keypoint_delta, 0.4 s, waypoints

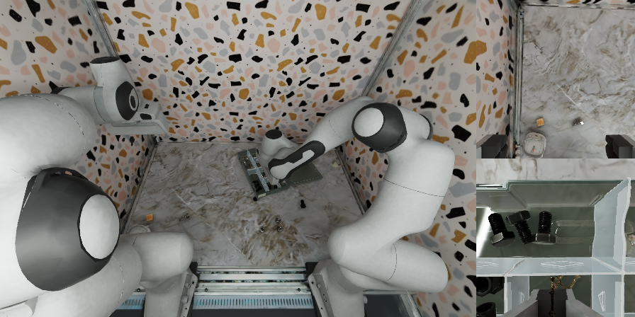R 156 844 609, 0 100 0, -33 0 94, 2. L -338 511 521, 0 100 0, 100 0 3, 78. Camera 894, 1 76 65, 100 -1 0

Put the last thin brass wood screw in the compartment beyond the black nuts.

R501498499499501505502501497 L500500500505500500496500500
